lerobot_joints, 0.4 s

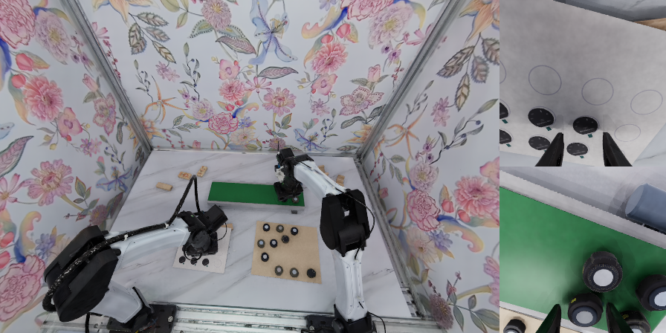R joints 19 129 108 -62 0 0, 437 -148 60, 10 6 -99, 34 -94 -2, 41. L joints -41 92 50 -45 -4 -50, 211 144 33, 9 2 -100, 18 -98 0, 37. Camera -44 -36 809, 65 4 -76, 6 -100 -1
{"right_j1.pos": 19.1, "right_j2.pos": 129.2, "right_j3.pos": 107.8, "right_j4.pos": -62.3, "right_j5.pos": -0.3, "right_j6.pos": -0.2, "right_grip.pos": 44, "left_j1.pos": -40.6, "left_j2.pos": 92.0, "left_j3.pos": 49.9, "left_j4.pos": -44.7, "left_j5.pos": -3.6, "left_j6.pos": -50.5, "left_grip.pos": 39}

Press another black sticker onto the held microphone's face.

{"right_j1.pos": 19.6, "right_j2.pos": 110.8, "right_j3.pos": 86.3, "right_j4.pos": -47.2, "right_j5.pos": 1.3, "right_j6.pos": 8.6, "right_grip.pos": 48, "left_j1.pos": -40.2, "left_j2.pos": 92.8, "left_j3.pos": 49.6, "left_j4.pos": -43.3, "left_j5.pos": -3.4, "left_j6.pos": -50.0, "left_grip.pos": 39}
